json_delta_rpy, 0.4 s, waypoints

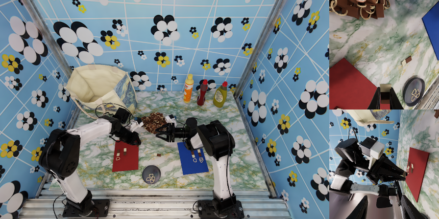R 338 -16 128, -1 100 0, -2 0 -100, 48. L 307 96 76, 1 -52 -85, -48 -75 46, 13. Camera -120 -60 886, 63 1 -77, 1 -100 -1

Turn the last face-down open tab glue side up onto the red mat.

{"right": {"position": {"x": 0.9, "y": -0.2, "z": 0.9}, "rotation": {"roll": -0.4, "pitch": -0.1, "yaw": -0.4}, "grip": 0.51}, "left": {"position": {"x": -18.8, "y": 40.2, "z": -29.0}, "rotation": {"roll": 29.8, "pitch": 2.7, "yaw": 31.5}, "grip": 0.08}}
